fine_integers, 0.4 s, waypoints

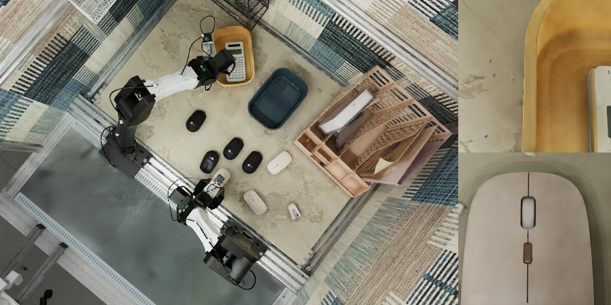R 96 -80 21, 57 -3 -82, -1 -100 3, 70. L 502 245 68, 53 38 -76, 68 -72 11, 66. Camera 202 -97 1187, 3 5 -100, 62 -79 -2
9576,-8035,2084,29719,-57,9302,6951,50246,24511,6832,-25883,-10856,-10116,6557

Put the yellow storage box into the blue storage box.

10441,-10213,6852,28740,477,9669,7012,50258,24510,6847,-25879,-10855,-10133,6427
